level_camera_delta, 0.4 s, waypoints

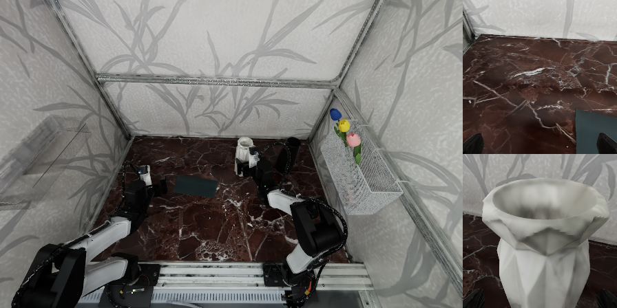R 92 697 542, -32 23 92, 95 0 33, 93. L -333 736 442, -6 38 92, 100 -2 8, 93. Camera 865, 2 78 63, 100 -3 0

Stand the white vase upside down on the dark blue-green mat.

R488491538501500500501 L564455465489523489500
